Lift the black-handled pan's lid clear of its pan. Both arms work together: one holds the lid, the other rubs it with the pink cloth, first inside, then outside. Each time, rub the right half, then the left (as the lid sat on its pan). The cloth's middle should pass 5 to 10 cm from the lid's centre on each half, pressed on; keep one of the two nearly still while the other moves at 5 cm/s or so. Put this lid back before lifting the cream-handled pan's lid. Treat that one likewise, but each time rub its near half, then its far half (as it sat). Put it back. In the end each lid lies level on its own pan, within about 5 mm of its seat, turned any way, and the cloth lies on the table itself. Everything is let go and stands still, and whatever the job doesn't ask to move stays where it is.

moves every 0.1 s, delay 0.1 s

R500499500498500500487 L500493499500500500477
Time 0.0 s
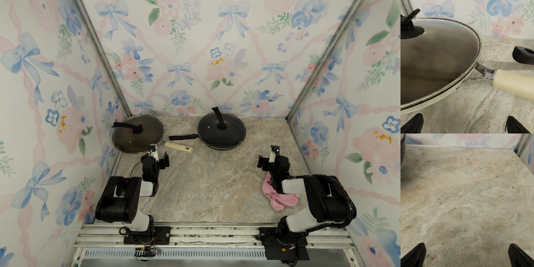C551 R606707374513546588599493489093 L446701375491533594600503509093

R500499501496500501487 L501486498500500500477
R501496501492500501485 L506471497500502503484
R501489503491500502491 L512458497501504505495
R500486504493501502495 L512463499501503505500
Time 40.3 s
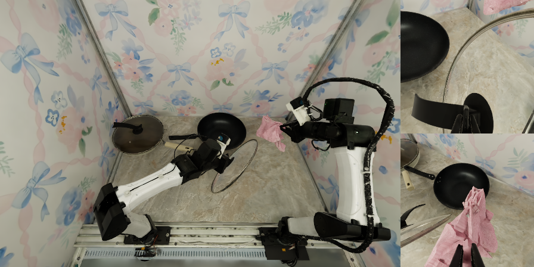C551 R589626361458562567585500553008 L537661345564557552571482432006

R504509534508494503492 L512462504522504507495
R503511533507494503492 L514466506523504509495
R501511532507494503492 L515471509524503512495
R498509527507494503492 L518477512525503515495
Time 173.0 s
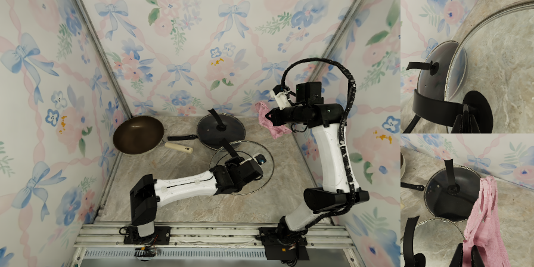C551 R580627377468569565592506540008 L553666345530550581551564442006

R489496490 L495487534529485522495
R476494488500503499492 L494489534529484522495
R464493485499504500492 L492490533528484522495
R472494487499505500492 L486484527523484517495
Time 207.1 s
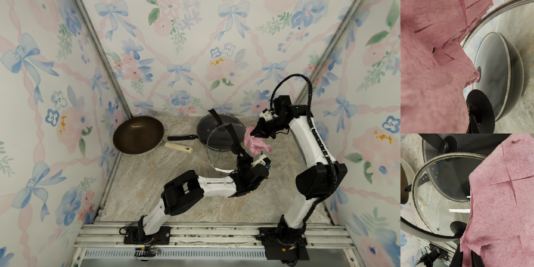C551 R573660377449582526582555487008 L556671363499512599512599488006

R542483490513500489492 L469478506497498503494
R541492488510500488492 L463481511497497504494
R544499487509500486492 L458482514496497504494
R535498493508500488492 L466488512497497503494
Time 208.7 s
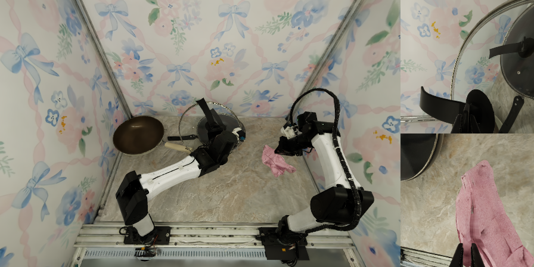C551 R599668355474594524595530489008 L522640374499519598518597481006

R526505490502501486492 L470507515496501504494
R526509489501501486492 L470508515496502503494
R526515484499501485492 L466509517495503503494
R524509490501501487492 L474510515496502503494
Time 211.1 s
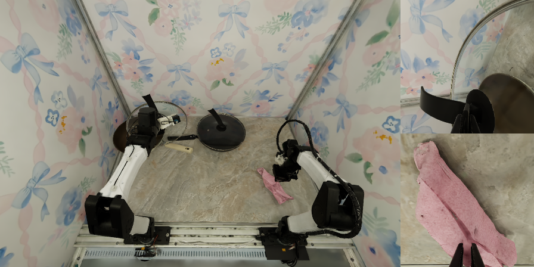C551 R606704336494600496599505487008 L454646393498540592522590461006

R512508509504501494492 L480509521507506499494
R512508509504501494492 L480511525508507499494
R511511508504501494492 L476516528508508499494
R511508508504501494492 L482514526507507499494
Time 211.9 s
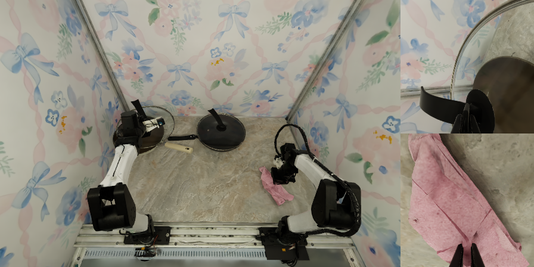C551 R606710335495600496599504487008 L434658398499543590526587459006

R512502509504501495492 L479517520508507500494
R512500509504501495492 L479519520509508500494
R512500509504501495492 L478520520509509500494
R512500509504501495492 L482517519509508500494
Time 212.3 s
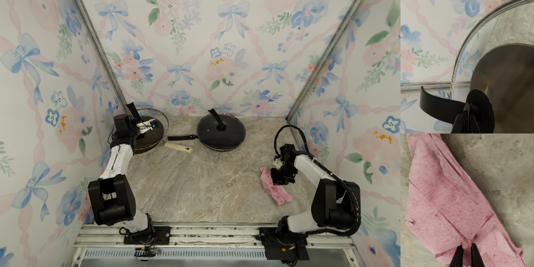C551 R606711335495600496599504487008 L425665400499543590527587459006

R512500509504501495492 L485517517508508501495
R510500508503501495492 L490514516509509501494
R508500507503501496492 L493512516509509501494
R506500505502501497492 L493512515509509500494
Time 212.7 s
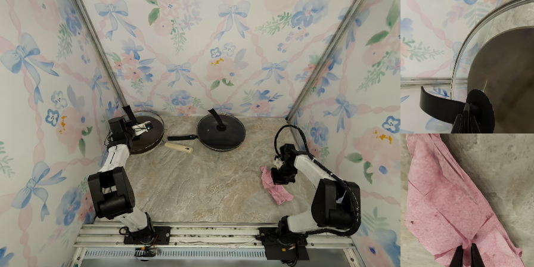C551 R607711335498600497599502487008 L419670401499543590527587459006

R504500504 L494511513508508500494
R502500502 L496509512508508500494
L498508512508508501494
R499499497 L499508512507508501494
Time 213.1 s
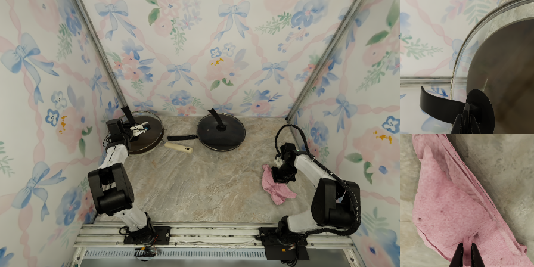C551 R609711338500600501599500487008 L416673403499542591528587460006

R498498497 L499509512507508501494
R498498497 L498511511507508500494
R498498497 L498510511507507500494
R498498497 L500507510507507501494
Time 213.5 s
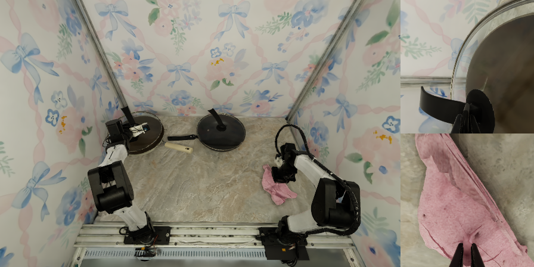C551 R609711338500600500599500487008 L415675404500542591528587460006

R498498498 L502505509507507501494
R499498499 L503503508507507501494
R499498501 L504504508507507500494
R499498502 L504504508506507500494
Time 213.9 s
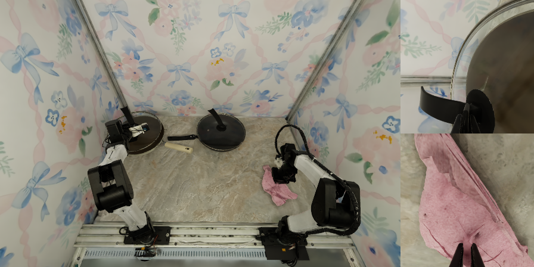C551 R609711337500600499599500487008 L414675404500541591527588460006

R499498502 L504505508506507500495
R499499502 L504503507506507500494
R500499502 L503499506506505501494
R500499502 L503492505506504501494
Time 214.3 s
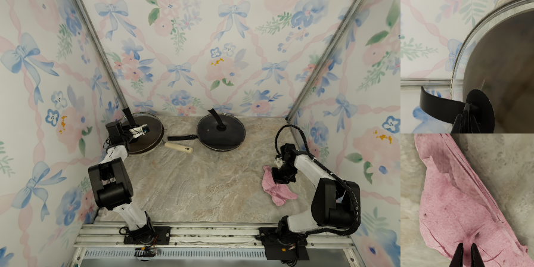C551 R609711336500600498599500487008 L414680405504541591527587459006

R500499502 L501485505506503502494
R500499502 L500484504506502502494
R500499502 L499487503505500502494
L498489503504499502494
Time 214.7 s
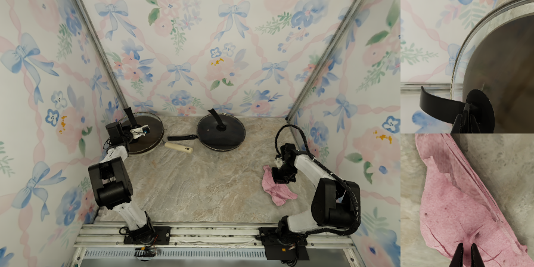C551 R609711337500600499599500487008 L415678405507539592526588461006

L498490502503499502494
L498492502
L498493502
L498493502
L498496502
L499499502501499501494
L499502503500499501494
L499503503
L499505503
L499508503499500500494
L500511504498500500494
L500512504
L500514504
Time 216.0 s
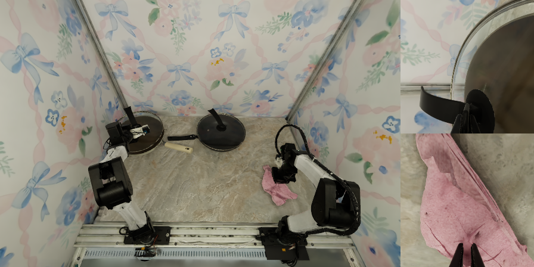C551 R609711337500600499599500486008 L415679406507538592525589461006

L500514504497500500494
L500514504
L501513504
L501513504497500500494
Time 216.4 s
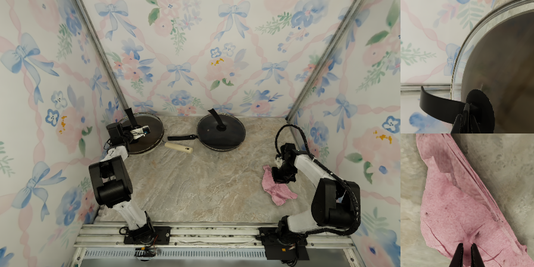C551 R609711337500600499599500486008 L415681406507540592525588460006

L500513504
L500513504
L500513504497499499494
L500513504
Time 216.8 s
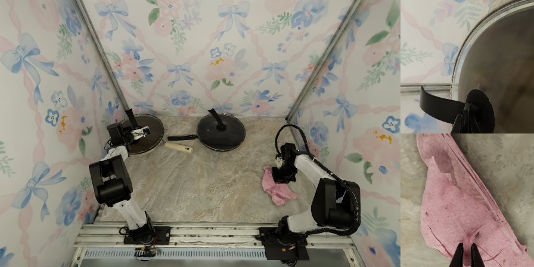C551 R609711337500600499599500486008 L415683406507541591526587459006

L500512504
L500513503
L500513503497499500494
L500513503
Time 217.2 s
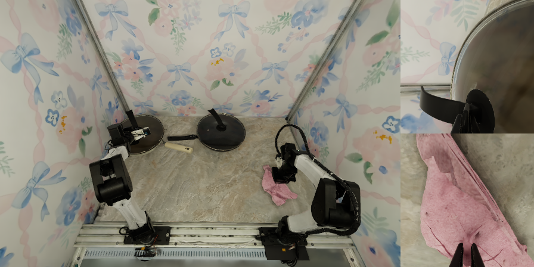C551 R609711337500600499599500486008 L415684406507542591526587458006

L500514502497500500494
L500515502497500499494
L500516502497500499494
L502515502497500499494
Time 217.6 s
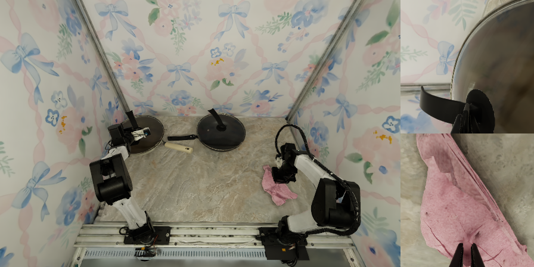C551 R609711337500600499599500486008 L415686406507543590525587457006

L502514502497500499494
L502514501496500499494
L502514501496500499494
L502514501497500498494
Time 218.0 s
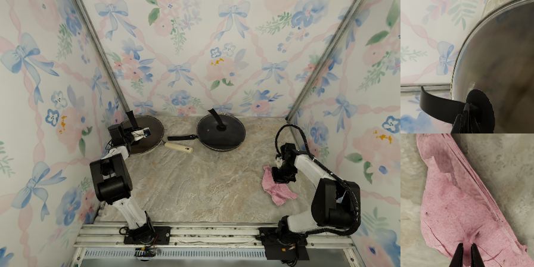C551 R609711337500600499599500486008 L415686406507543590525587457006

L502514501497499498494
L501513501497499498494
L500500500500500500494
L500500500
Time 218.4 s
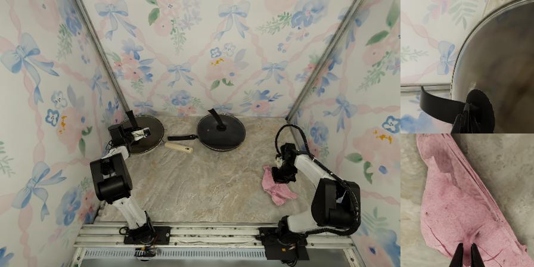C551 R609711337500600499599500486008 L414686407507542591524587458006

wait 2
L502501500
L503501500
L504502499
L505502499
L505502499
L504502499
L504502499
L503502499
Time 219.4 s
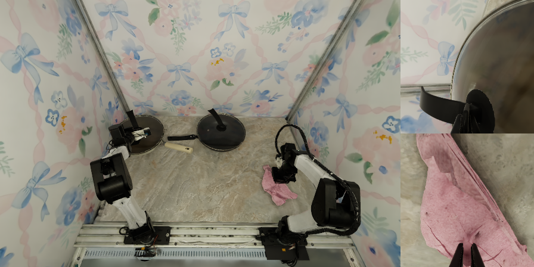C551 R609711337500600499599500486008 L415686407507542591524587458006

L503502499
L503502498
L503502498
L503502498
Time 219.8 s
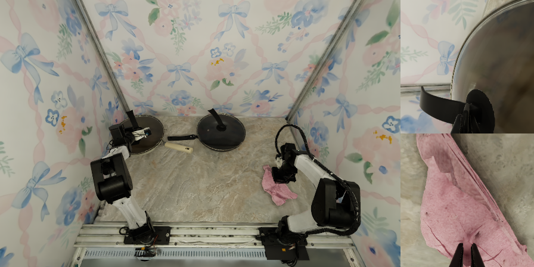C551 R609711337500600499599500486008 L415686407506542591524587458006

L502502498
L502502498
L502502498
L502502498
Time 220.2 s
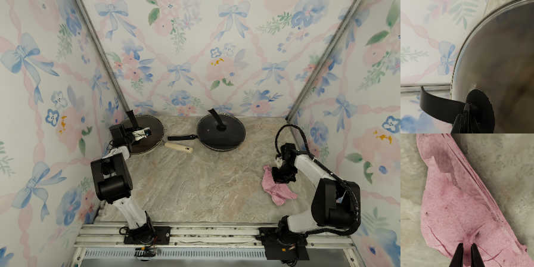C551 R609711337500600499599500486008 L415686407506541591524588459006

R500500500500500500540 L502502498499501500525
R500500500500500500540 L502502498499501500524
R500500500500500500530 L502503498499500499518
L501511495495500498500
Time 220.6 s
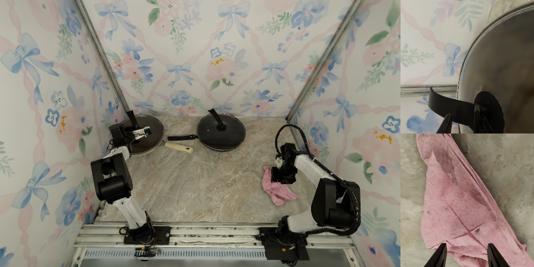C551 R609711337500600499599500486048 L415684408506538592523590462029

L501511495495500498500
L501511495495500498500
L501511495495500498500
L501510495495500498500
L501511495495500498500
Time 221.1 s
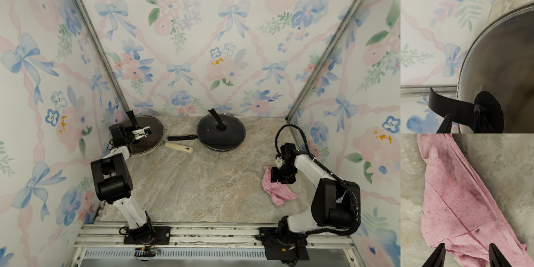C551 R609711337500600499599500486049 L415684408506538592523590462029

L500511496496499499500
L498509496496499499514
L497507495497498499514
R500495500 L497505490497499499518
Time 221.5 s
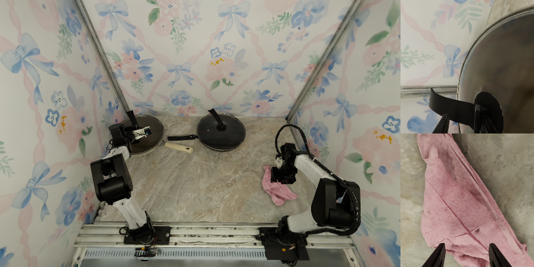C551 R609711337500600499599500486049 L416683408507538592523590462039

R500490500 L497506486496499499511
R500478499 L498507481495499499506
R500469496 L495509477494498499500
R499463493 L493510474494498498500
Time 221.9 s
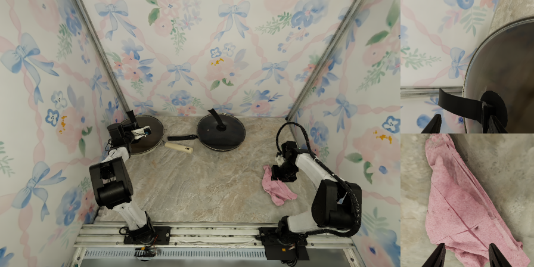C551 R609705339501600503599500486049 L417678404508535593522591464053

R499465490496500501500 L493512475494498498500
R498473487494500501500 L494514479494499498500
R498479486494500501500 L496516482493499498500
R499483486494500501500 L496517485493499498500
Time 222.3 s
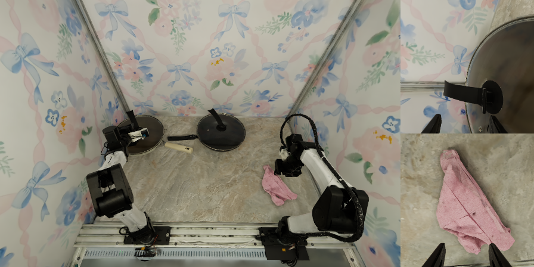C551 R609694340501600504599500487049 L416675398507535593522591465053

R499484488495500501500 L496518486493498498500
R499486490496500501500 L495518488493498498500
R499489491496500500500 L495519489493498498500
R499493491496500500500 L495519491493498498500
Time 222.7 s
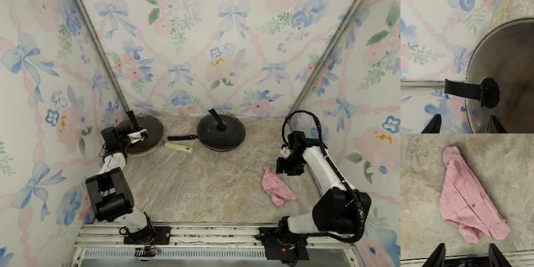C551 R609690339501600503599500487049 L416674396508535593522591464053

R499494492496500500500 L495520491494498498500
R500493493497500501500 L495519491494498498500
R500492494 L495518491494498499500
R499493494 L495517492494498499500
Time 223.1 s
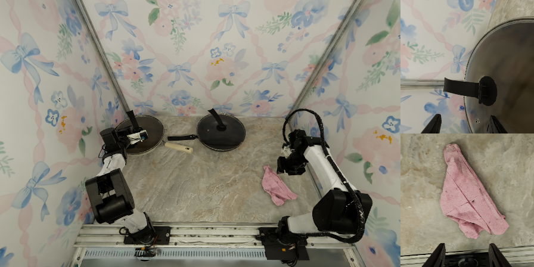C551 R609687339501600502599500487049 L416674394508536593522590464053

R500496494497500500500 L495517493494498499500
R500498494497500500500 L495519494494498498500
R500500494 L494521495494498498500
R500500495 L494521495494498498500
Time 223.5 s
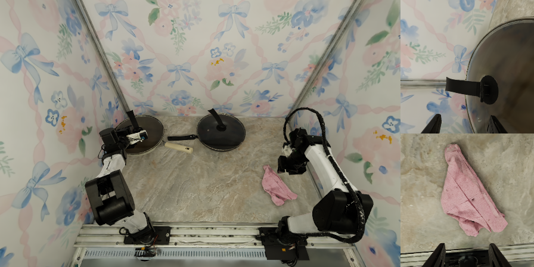C551 R609686338501600502599500487049 L416673393508535593522591464053

R499500495 L495520495494498498500
R499500496 L496518496494498498500
R499501497 L497514498495499499500
R500500498 L497511500497499499500
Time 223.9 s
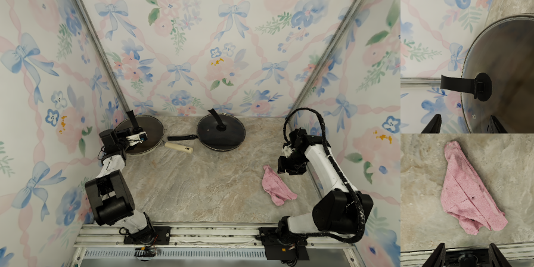C551 R609686337500600500599500487049 L415676392507538592523589461053

L497508501
L498506501
L499503501
hold
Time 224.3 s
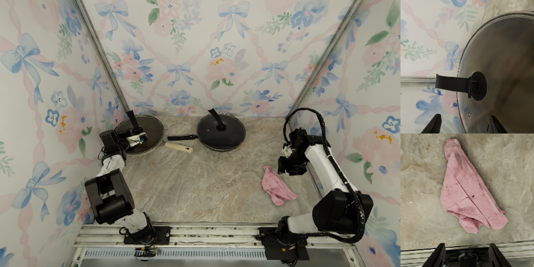C551 R609686337500600500599500487049 L415678392507540591524588460053

hold
hold
hold
hold
hold
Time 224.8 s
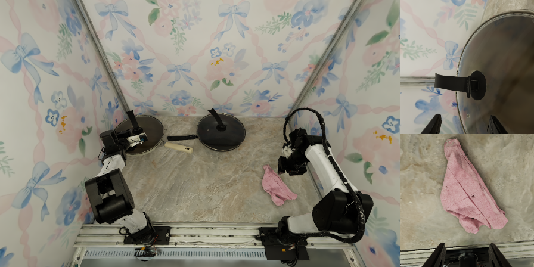C551 R609686337500600500599500487049 L415678392507540591524588459053

hold
L500503508499501500500
L500506515497502499500
L499508522496503499500
L499502525497503500500
L501498524498503500500
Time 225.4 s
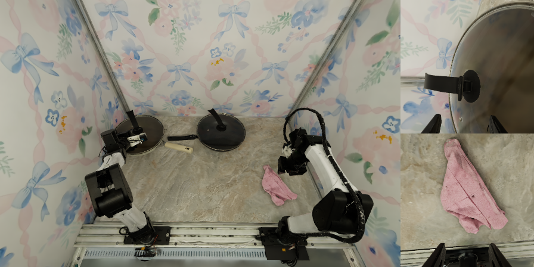C551 R609686337500600500599500487049 L413683396508545589526585455053

L504499522499503501500
L504498515
L504499514
L503498514
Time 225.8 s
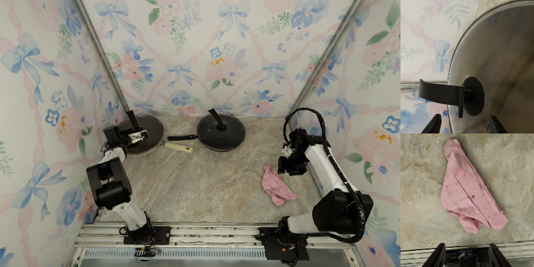C551 R609686337500600500599500487049 L414685401510546588525584453053

L502496515
L502495514502501501492
L502492514502501501492
L502493514502501501495
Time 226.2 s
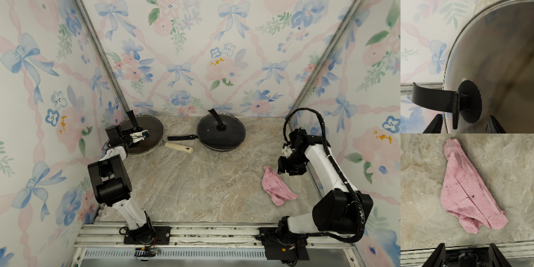C551 R609686337500600500599500487049 L414688403510548587525584451046

L502491512503501501500
L503494511503500501492
L503495512502500501492
L503495511502500500495
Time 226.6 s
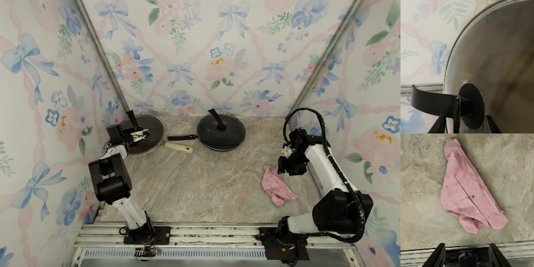C551 R609686337500600500599500487049 L414689405510548587525584452041

L502493510
L501493507
L501493507
L501493506
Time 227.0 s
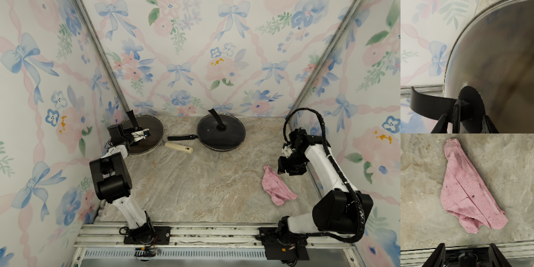C551 R609686337500600500599500487049 L414689406509547588524584452038

L501493506
L501493506
L501494505
L501495503
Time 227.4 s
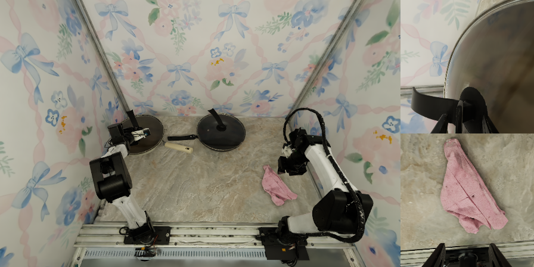C551 R609686337500600500599500487049 L415688408510546588525585453038

L501498500
hold
hold
L500499499500500500462
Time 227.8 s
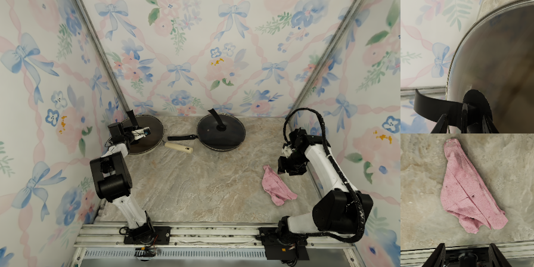C551 R609686337500600500599500487049 L415687408510546588525585453038

L500499499500500501462
L500499499500500501484
L500500498500501501495
L500500498500501501495
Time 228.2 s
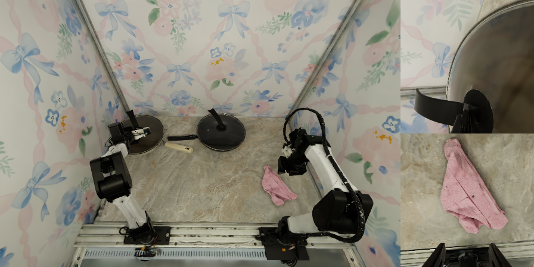C551 R609686337500600500599500487049 L415687408510546588525585453006

L500500499500501501495
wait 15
L500496501
L499492503502500501495
L498486504503500501495
L498480506504500502495
L498472505506500503495
